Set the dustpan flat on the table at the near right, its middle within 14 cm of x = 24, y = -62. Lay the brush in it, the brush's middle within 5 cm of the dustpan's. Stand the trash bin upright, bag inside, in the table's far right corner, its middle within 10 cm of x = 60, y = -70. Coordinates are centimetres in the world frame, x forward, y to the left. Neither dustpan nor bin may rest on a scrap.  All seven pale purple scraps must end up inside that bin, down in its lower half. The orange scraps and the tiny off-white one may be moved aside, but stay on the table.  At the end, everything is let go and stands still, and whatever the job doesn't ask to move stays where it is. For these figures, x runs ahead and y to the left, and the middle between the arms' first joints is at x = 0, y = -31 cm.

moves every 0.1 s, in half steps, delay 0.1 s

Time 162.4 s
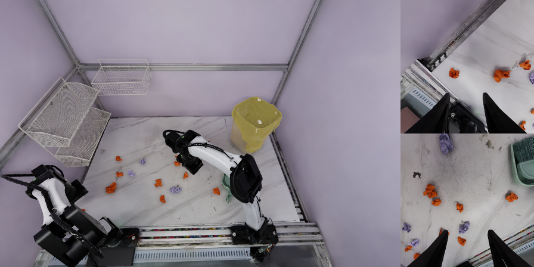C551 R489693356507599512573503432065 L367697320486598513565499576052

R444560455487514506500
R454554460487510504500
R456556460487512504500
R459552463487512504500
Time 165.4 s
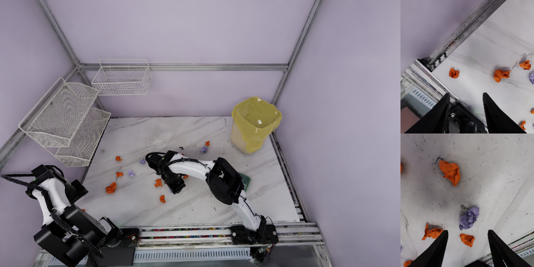C551 R469715341502600499564498423065 L367697320486598513565499576052

R502538498
R502534498
R502530498
R503526496
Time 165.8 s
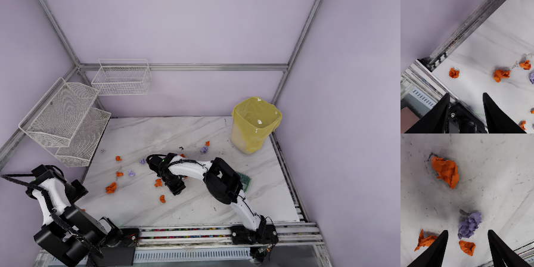C551 R469719341502600499564498423065 L367697320486598513565499576052

R505526497
R507526497
R507524497
R507520497498500500495
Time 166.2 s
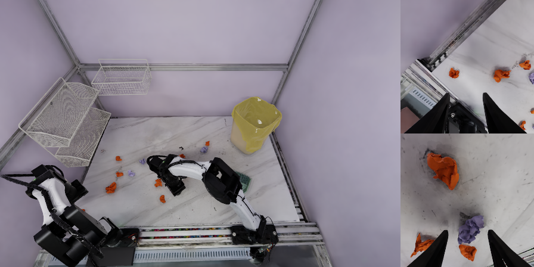C551 R469722341501600499564498423065 L367697320486598513565499576052

R507516497498500500495
R507512497498500498494
R507512497500500498494
R509510497500500498494
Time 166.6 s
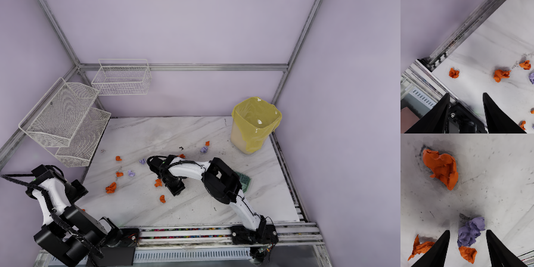C551 R469722341501600499564498423056 L367697320486598513565499576052

R507510497500500498494
R504504499500500498494
R500500502500500500494
R500500502500500500494
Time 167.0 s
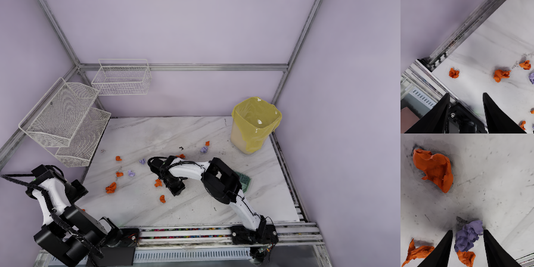C551 R470724341502600498564498423048 L367697320486598513565499576052

R500500502500500500494
R500500502500500500494
R500500502500500500494
R500500502500500500494
